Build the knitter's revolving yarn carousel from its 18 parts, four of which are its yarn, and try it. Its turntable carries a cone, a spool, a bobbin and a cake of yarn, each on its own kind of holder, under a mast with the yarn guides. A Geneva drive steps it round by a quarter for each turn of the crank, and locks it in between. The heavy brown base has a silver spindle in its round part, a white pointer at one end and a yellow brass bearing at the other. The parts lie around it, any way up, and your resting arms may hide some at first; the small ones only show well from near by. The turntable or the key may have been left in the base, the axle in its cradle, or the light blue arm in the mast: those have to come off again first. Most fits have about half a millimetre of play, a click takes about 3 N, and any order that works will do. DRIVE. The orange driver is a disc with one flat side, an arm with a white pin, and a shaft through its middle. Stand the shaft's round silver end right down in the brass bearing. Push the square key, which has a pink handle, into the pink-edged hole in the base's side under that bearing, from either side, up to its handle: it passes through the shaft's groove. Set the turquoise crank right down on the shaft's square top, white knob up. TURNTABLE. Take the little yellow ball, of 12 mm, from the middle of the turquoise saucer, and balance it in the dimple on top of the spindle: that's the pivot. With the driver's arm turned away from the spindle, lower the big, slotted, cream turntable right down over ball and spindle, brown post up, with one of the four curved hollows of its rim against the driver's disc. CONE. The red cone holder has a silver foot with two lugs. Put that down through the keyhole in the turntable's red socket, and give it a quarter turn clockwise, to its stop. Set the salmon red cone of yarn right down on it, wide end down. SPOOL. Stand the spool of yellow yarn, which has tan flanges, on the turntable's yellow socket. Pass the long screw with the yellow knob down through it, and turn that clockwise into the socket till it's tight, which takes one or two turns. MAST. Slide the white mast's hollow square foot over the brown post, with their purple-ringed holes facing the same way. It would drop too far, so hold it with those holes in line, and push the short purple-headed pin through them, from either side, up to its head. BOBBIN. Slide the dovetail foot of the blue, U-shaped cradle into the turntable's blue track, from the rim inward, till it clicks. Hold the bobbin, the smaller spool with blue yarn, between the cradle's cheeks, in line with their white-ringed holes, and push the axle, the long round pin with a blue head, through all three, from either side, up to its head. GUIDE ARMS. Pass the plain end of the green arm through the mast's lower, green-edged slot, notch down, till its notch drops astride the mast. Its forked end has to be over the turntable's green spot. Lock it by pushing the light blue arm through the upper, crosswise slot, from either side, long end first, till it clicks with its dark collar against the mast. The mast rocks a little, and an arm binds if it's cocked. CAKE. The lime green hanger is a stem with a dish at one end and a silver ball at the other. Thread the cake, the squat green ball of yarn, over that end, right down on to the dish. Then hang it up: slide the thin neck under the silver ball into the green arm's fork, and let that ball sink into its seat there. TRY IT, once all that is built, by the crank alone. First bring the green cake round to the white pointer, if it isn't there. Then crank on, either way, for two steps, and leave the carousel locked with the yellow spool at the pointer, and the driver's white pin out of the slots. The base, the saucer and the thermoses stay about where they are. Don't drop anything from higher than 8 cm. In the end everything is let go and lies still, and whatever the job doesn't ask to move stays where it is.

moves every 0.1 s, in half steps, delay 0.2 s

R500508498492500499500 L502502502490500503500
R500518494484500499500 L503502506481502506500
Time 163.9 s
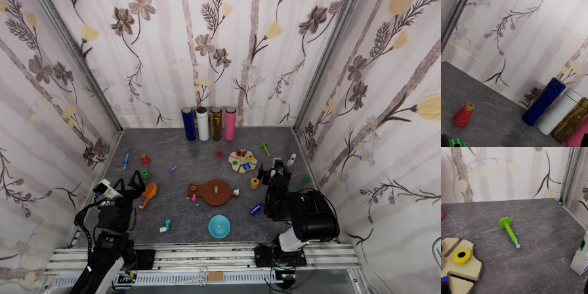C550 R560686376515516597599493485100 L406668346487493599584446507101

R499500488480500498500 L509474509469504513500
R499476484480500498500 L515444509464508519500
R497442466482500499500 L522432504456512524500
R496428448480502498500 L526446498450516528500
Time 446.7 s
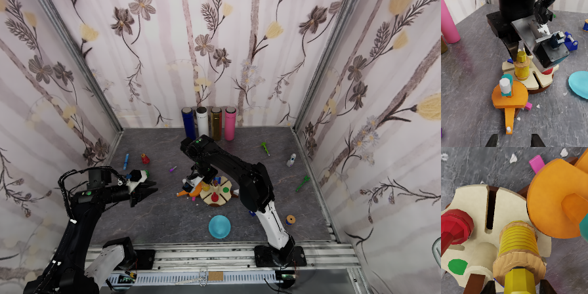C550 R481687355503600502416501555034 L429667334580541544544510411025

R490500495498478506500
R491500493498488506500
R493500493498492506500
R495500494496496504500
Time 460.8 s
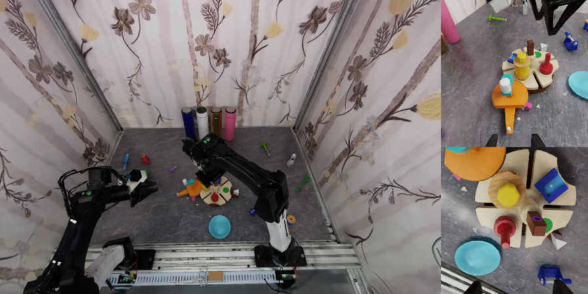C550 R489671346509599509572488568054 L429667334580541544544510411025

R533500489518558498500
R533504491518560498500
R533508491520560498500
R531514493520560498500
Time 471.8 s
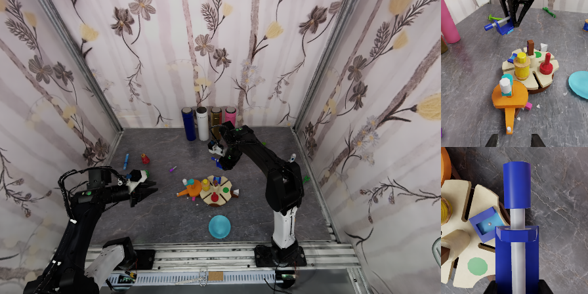C550 R503682372481598509549502587029 L429667334580541544544510411025

R467534533510462523490
R468530527510466523490
R472532524508468523490
R474528520504476518490
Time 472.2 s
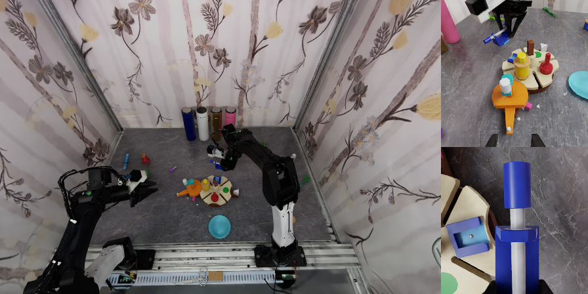C550 R502691376475597507530500595029 L429667334580541544544510411025

R475524512504478518490
R474518502504480518490
R474516498502482518490
R476512498502486518490
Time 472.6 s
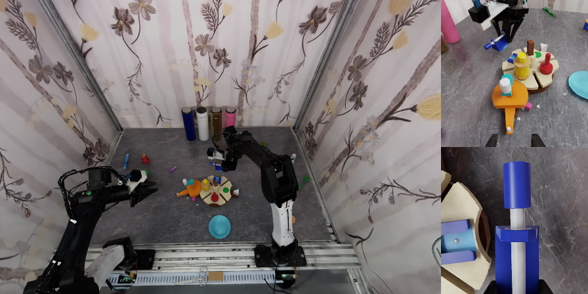C550 R502696378472596506519499598029 L429667334580541544544510411025

R474506502504486518490
R476508500504488518490
R476506500502488518490
R476498502502490518490
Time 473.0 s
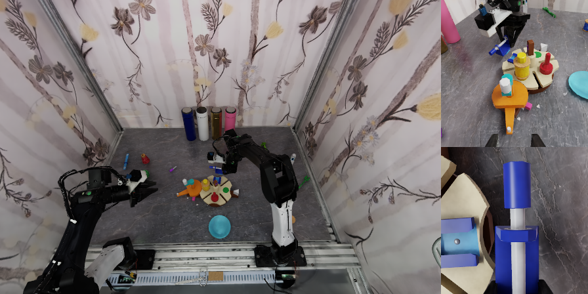C550 R502700376471596505513499599029 L429667334580541544544510411025

R475490506502492518490
R475488506502496518490
R476490504503496516490
R476490504501498516490
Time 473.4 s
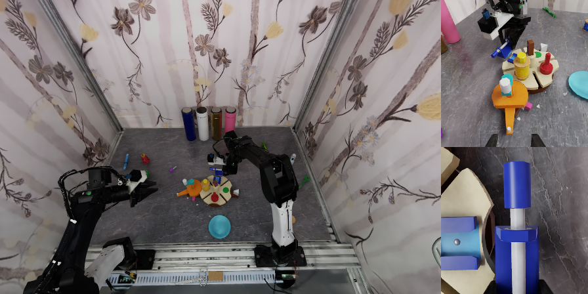C550 R502701376470595504510498600029 L429667334580541544544510411025

R476488504501498516490
R480488504501498514490
R484490503501498512490
R490492503501500508490
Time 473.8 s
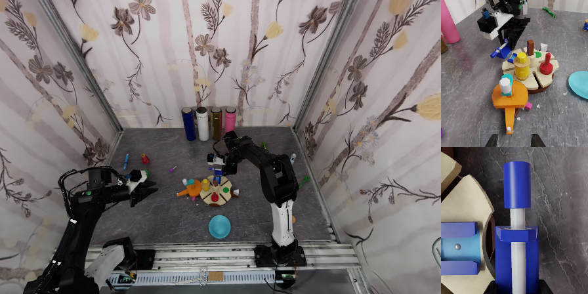C550 R501701376467594504509498600029 L429667334580541544544510411025

R496494502
R498496500
hold
hold
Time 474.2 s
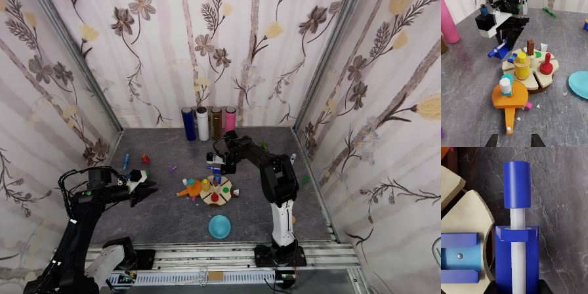C550 R499700377463593505508498600029 L429667334580541544544510411025

R502498498
R502498498
R502496500
R502496500
R502494500
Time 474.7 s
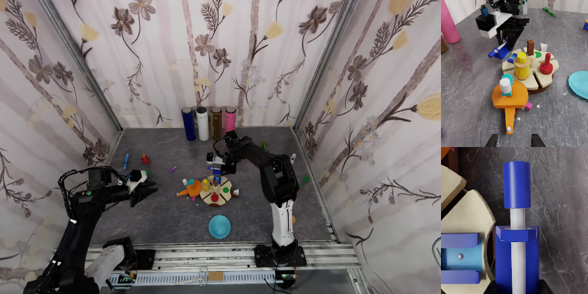C550 R499701376463593504508499600029 L429667334580541544544510411025

R502496500
R502496500
hold
hold
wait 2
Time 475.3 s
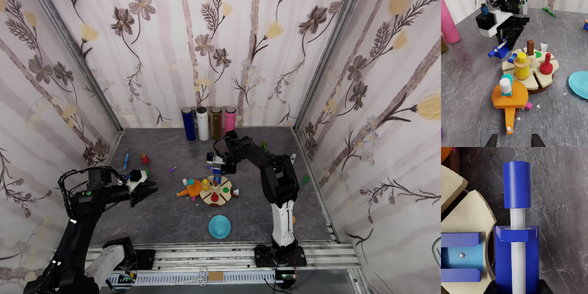C550 R499700376463593505509498600030 L429667334580541544544510411025

R500504500500498500490
R500508500502498504490
R499508494
R495506488
R491498487
R487492491
R488494497
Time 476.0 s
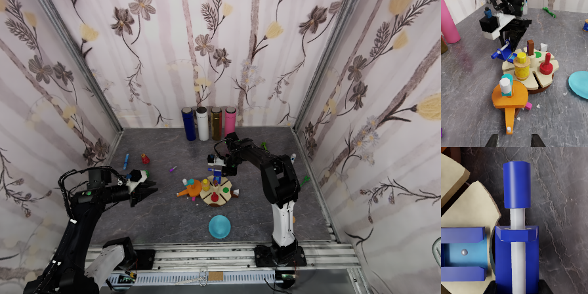C550 R500702375463593504509499600030 L429667334580541544544510411025

R488496497
R488500497
R488500495
R488500497
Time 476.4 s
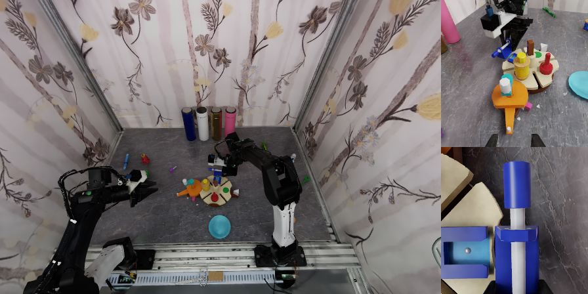C550 R500701374462592506509498600030 L429667334580541544544510411025

R488500497
R490498497
R492500497
R496500500
hold
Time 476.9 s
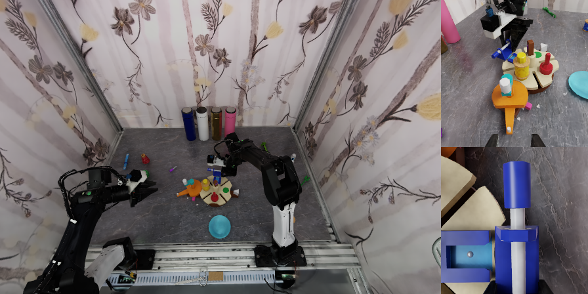C550 R499701374462592506509498600030 L429667334580541544544510411025

hold
hold
hold
R500502500
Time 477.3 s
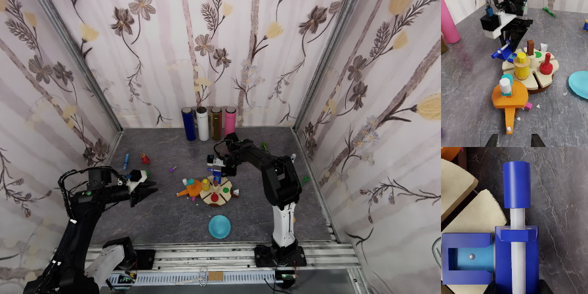C550 R499701374461592505508498600030 L429667334580541544544510411025

R500502498
R500502496
R500502494
R499502492
R499500494
R499498492
R501498490
R501498488
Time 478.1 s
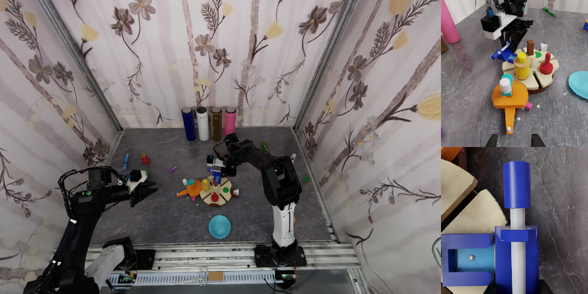C550 R499701374461592506508497600030 L429667334580541544544510411025

R501500488
R501500486
R501502484
R501502482
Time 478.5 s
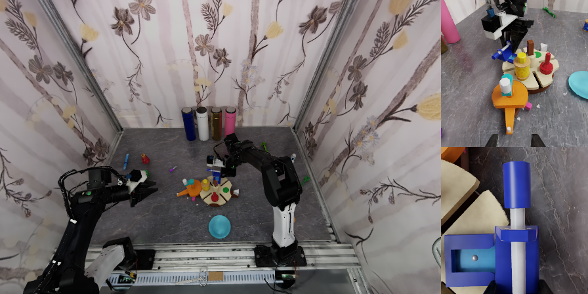C550 R499701373461592506508497600030 L429667334580541544544510411025

R502502480
R503502486
R505502490
R505502492
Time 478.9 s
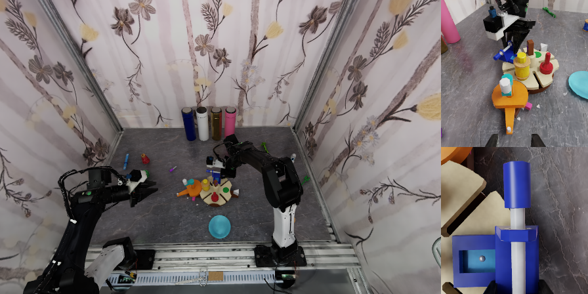C550 R498701372460592506508497600030 L429667334580541544544510411025

R505502492
R505502492
R504502494
R502502496
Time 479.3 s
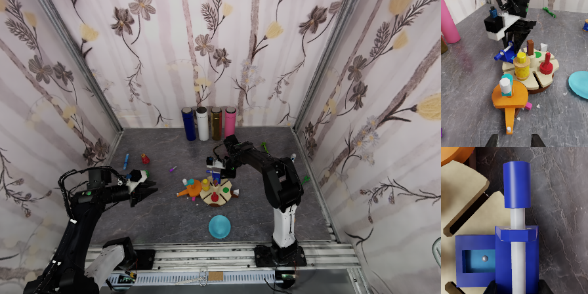C550 R498701371460592506508497600030 L429667334580541544544510411025

R502500496
R502500496
R502502496
R502502496
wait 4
R502502494496500498490
R503504488492498497490
R503504482488496497490
R502504478486496499490
R502506474482496499490
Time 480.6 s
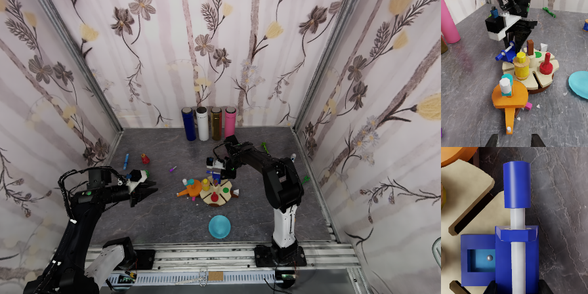C550 R498701370461592505508498600030 L429667334580541544544510411025

R502506474482496499490
R502508472480494498490
R503510466478494498490
R501510460476494498490
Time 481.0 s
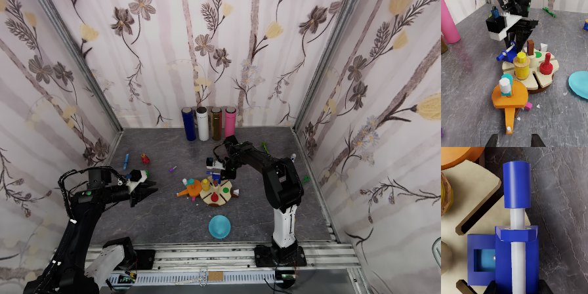C550 R498701369461592503508500600030 L429667334580541544544510411025

R501510460476494498490
R502512454474494498490
R502512448472494498490
R501512442472494498490
R501512436470492498490
R502514430468492497490
R500514426466492497490
R500514424468492497490
R501514422468492497490
R501514416468492497490
R499514414468492497490
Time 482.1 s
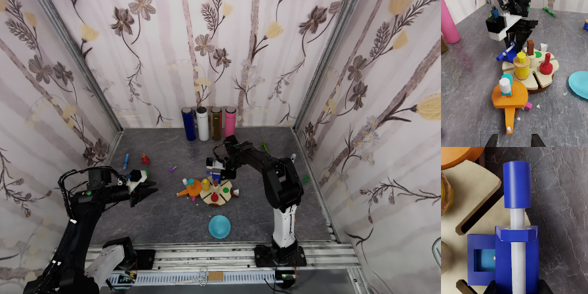C550 R498701369461592503508500600030 L429667334580541544544510411025

R501514412468492497490
R501514414468494497490
R501514414468494497490
R501514412468492495490
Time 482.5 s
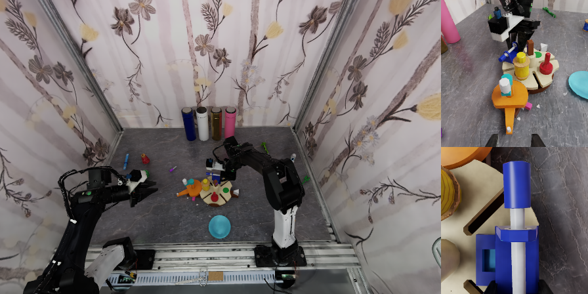C550 R498701368461592503507500600030 L429667334580541544544510411025

R501514416466492495490
R503514422466492495490
R504512430470494498490
R503512438472494498490
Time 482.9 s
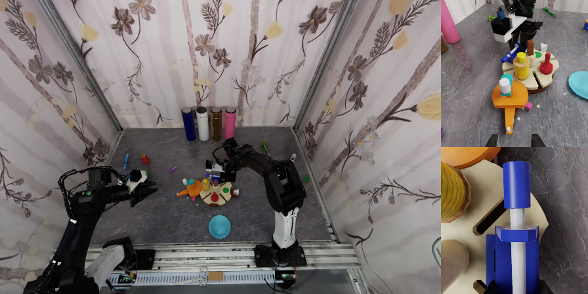C550 R498701366461592503507500600030 L429667334580541544544510411025

R503512444474496498490
R504512450478496498490
R504510456480496496490
R503510462482496497490
R503510468484498497490
R502510470486498497490
R504508476488498497490
R505506482492500497490
R503506482492500497490
R503506482492500497490
R503506482492500497490
R503506482492498497490
R503506482492498497490
R503506482492498499490
R503506482492498499490
R503506482492498499490
R503506482492500499490
R503506482492500499490
R503506482492498499490
R503506484492498497490
R503506486492498497490
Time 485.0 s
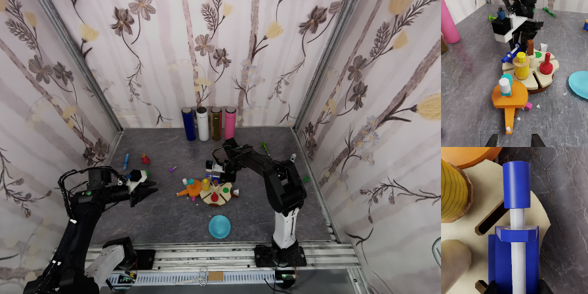C550 R498701366461592503508500600029 L429667334580541544544510411025

R503506486492498497490
R503504490496500498532 L498514498497502510507
R500502496498500500532 L494528498492504519507
R500502498498500500528 L490542499487510533500
R496500522508502501500 L488548503484516545500
R506490523508502499500 L488548501484524549500
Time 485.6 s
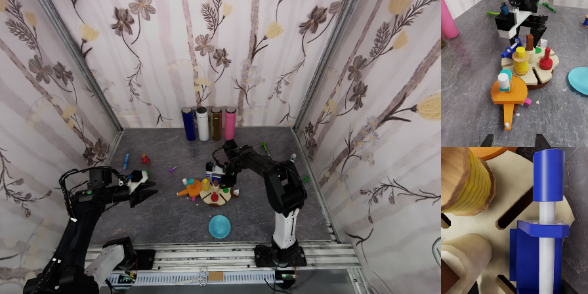C550 R499702362462592498507505600060 L429669334579545542543509410031

R516482519508502495500 L484550495484528551500
R541468511505504486500 L483546487484528547500
R566452503504506480500 L483542483487528541500
R575448496502508476500 L486532481487526535500
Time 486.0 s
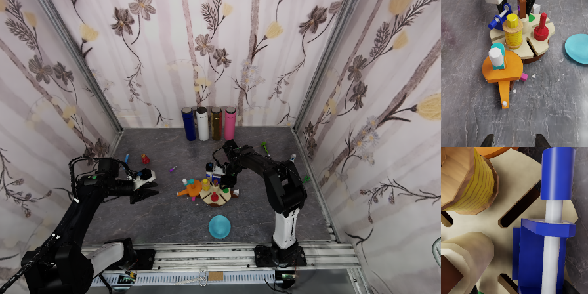C550 R499701361463593497506505600061 L427674336571564529531509405031

R587448487504510470500 L485526483488524529500
R581456511516510471500 L487520485486524527500
R585464521523510468500 L489518485484524525500
R563476535524510476500 L493514485486520519500
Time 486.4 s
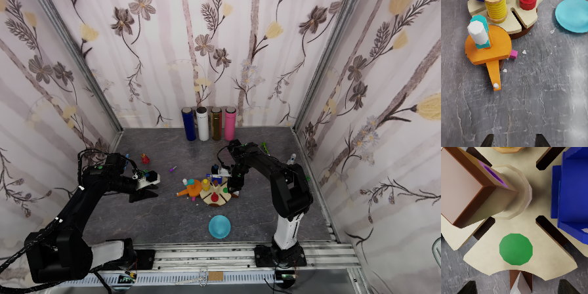C550 R509696353475596488510515598061 L425678335563576517518507402031

R566482532524508474500 L502504500485516515500
R568482530524508474500 L511494515481516510500
R580480523525510470500 L520486528477516510500
R583476521525510468500 L531484539475510506500
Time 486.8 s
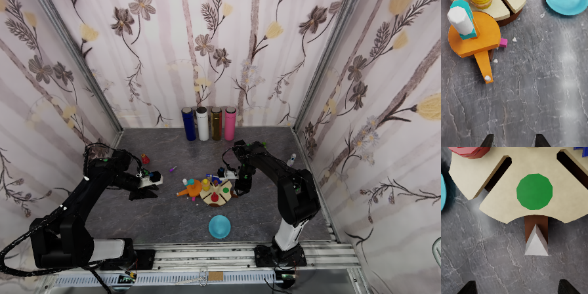C550 R520693347488598487514515598061 L425679336558581506508502400031

R581476519525510468500 L541482542474506502500
R579480517525508466500 L546478548472500500500
R562486527524508474500 L535482535476498498500
R564488525524508472500 L544488532474496496500
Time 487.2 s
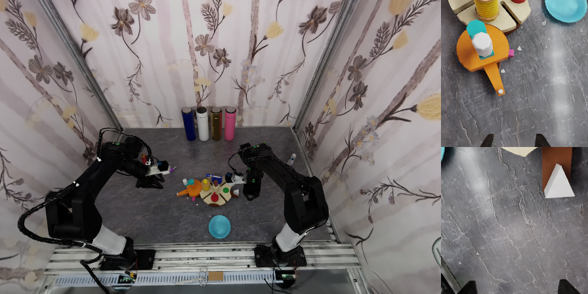C550 R531690341503599485518514597061 L430676346556583496501494400031

R566490524525508470500 L552490530472496496500
R575490514523506466500 L567490544470498494500
R558490527524506474500 L552494528474498494500
R558490525524504474500 L552500522472496496500
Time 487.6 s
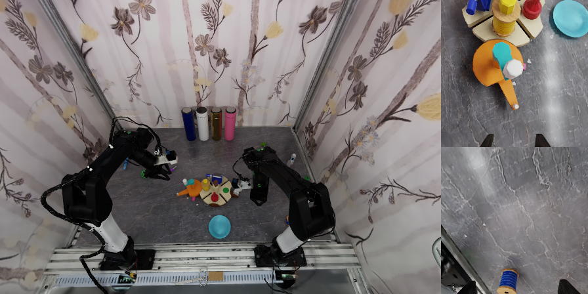C550 R540689334516597483521514597061 L437674355556582490501487401031

R562494523524504472500 L557504519470496498500
R571494512523502466500 L571506534470496498500
R556492525524502472500 L557510519474498496500
R554496527526502474500 L555516513474498498500
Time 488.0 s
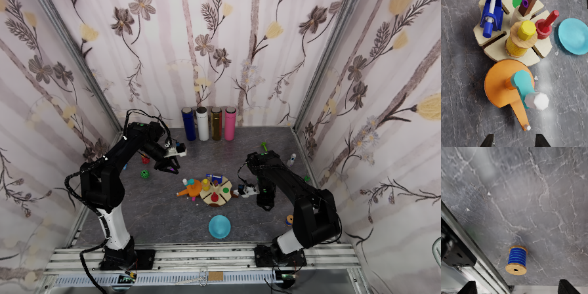C550 R548688328528594481523513596061 L446675363557580483501479402031

R556502527526500474500 L559520511474498498500
R562506521526500474500 L568524522476498498500
R552504530526500478500 L561526513476498498500
R543512536526500482500 L550528500478500500500
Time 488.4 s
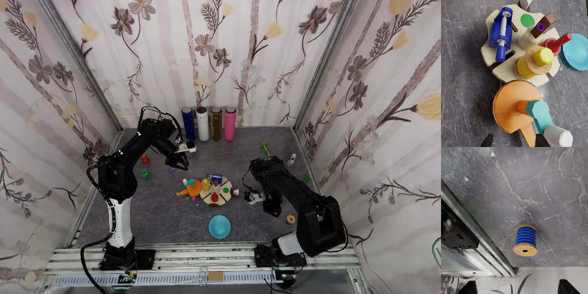C550 R556689322539590480524512596061 L455677369558578478500473404031

R537518539525500486500 L541524495480500500500
R535524539525500488500 L537522493484500499500
R530522547529498492500 L531524493484500499500
R524520554531498493500 L529522492484500499500
